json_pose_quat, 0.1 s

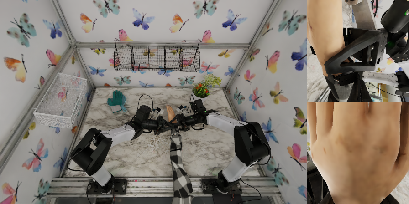R 300 -57 133, -1 87 -50, 1 -50 -87, 60. L 260 -37 188, 2 -97 -25, 2 -25 97, 2. Camera -122 70 881, 63 -1 -78, -1 -100 1
{"right": {"position": [0.300, -0.057, 0.133], "rotation": [0.501, -0.866, -0.005, 0.002], "gripper": 0.060}, "left": {"position": [0.260, -0.037, 0.188], "rotation": [0.612, 0.791, 0.014, -0.001], "gripper": 0.002}}

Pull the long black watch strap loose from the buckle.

{"right": {"position": [0.302, -0.048, 0.137], "rotation": [0.595, -0.804, -0.002, 0.008], "gripper": 0.021}, "left": {"position": [0.262, -0.048, 0.179], "rotation": [0.631, 0.775, 0.017, -0.005], "gripper": 0.000}}
